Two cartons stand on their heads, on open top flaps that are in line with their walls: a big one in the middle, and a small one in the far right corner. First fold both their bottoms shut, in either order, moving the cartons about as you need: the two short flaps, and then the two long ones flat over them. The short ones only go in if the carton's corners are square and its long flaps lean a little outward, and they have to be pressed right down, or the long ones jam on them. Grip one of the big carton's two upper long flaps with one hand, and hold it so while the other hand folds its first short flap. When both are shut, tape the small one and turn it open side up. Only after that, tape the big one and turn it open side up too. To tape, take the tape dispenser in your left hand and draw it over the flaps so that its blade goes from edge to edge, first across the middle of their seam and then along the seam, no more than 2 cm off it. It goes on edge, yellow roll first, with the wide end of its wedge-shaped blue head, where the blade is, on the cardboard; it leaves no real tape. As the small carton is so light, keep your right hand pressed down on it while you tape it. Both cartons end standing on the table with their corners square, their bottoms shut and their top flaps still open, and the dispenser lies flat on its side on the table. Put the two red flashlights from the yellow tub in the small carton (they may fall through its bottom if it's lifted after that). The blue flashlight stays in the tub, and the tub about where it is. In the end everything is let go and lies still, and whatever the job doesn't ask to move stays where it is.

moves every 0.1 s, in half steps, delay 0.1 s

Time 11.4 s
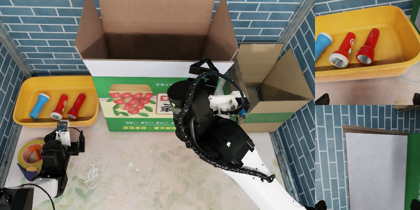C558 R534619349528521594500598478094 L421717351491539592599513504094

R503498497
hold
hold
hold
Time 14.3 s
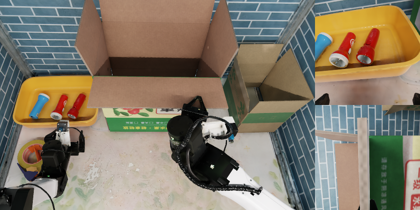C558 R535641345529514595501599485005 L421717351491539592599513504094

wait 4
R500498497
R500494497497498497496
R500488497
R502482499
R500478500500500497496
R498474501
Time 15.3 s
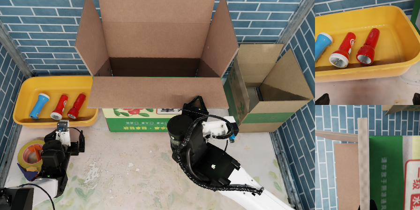C558 R535640345529515594501599484005 L421717351491539592599513504094

R498478501
R500480500
R502482499
R502482499
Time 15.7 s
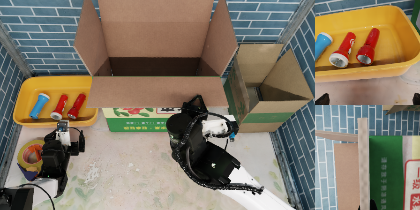C558 R534640345529516594502599483005 L421717351491539592599513504094

R502482499
R503484500
R503486500
R503490500
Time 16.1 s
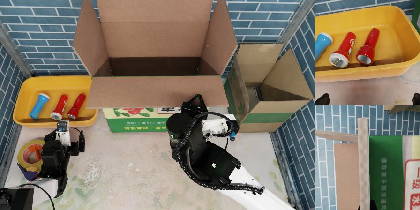C558 R534639345529515595503598483005 L421717351491539592599513504094

R503492500504502505496
R503494500504502505496
R503494500504502505496
R503494500504502505496
R503494500504502505496
R503494500504502505496
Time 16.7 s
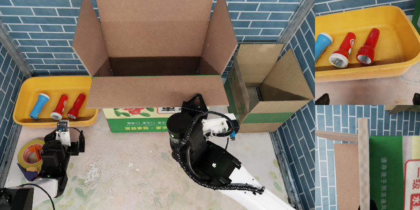C558 R534638345529515595504599483005 L421717351491539592599513504094

R503496500
hold
hold
hold
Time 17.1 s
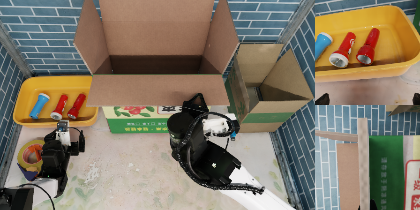C558 R535637345530514594503599485005 L421717351491539592599513504094

hold
hold
hold
R500496497502498506496 L519492505495516494500
R502492496502498509496 L539484506491532486500
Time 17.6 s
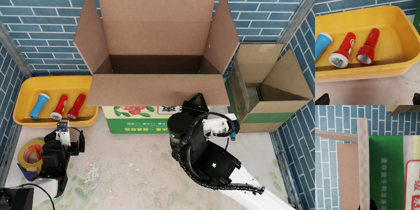C558 R535637345530514594503599485005 L421718351492540591599513503094

R509496479502496509496 L555434519496548477488
R517500467501494507496 L558384529504558471488
R521502451500488506496 L561346532509564467484
R518500443498482501496 L565336524510566465490
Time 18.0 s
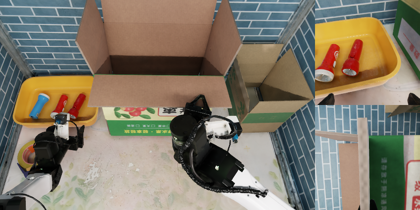C558 R537637342529514595501599486005 L427702357517536592598501481079

R512502443497474500496 L566352513502568465486
R509504448496468501496 L565364506495570463491
R515504459496466501496 L560358500495570463486
R519504466498464501496 L554354496495572463490
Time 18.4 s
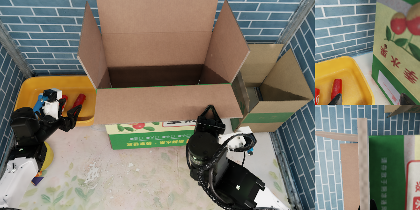C558 R542637334521513597501599486005 L433678362545525586589492456063

R521502475500462503496 L549356487495570463485
R519498482501462504496 L543350482493570464490
R512492490504460505496 L540348479494568468489
R508490494504458505496 L537344482496566470494
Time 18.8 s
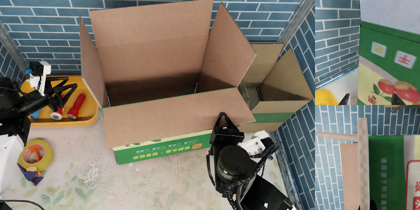C558 R549637329509513599503599486005 L438650365572513568569483430045

R506488498507456505496 L543362482495562475500
R503484500507454505496 L545378486495558481500
R501480504509454505496 L539412491494546490500
R498478507511452504496 L530436493495534494500
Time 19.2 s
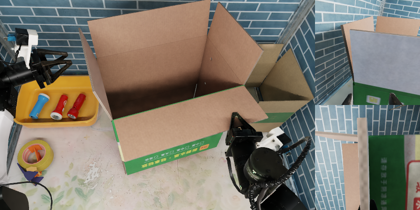C558 R557636330498512599504599488005 L443625366589502546546483413041

R496486514508452501496 L522472492492522496500
R495490522507454499496 L512492495492514496500
R496498529504454499496 L504504499490508498500
R498504535502456499496 L504506502492504496500
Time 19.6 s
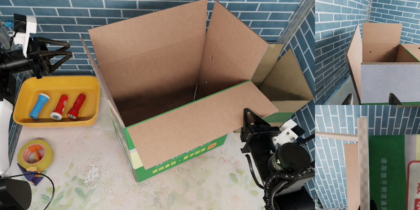C558 R565635333487511599505599490005 L446619365593500536536484408041

R504506536502460499496 L503504503493504498500
R507504533503462497496 L503504500
R509514524497470497496 L501506502497502500500
R511526517493478498496 L498504501
